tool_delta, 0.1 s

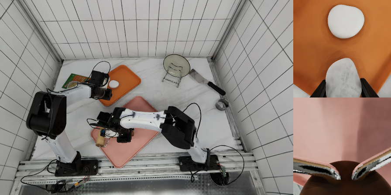R -96 797 238, 4 100 -1, -3 1 100, 23. L -239 805 505, 10 89 44, 97 0 -22, 47. Camera 847, 1 86 52, 100 -1 0

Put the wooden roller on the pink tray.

R509497504499503498487 L500500500500500500489
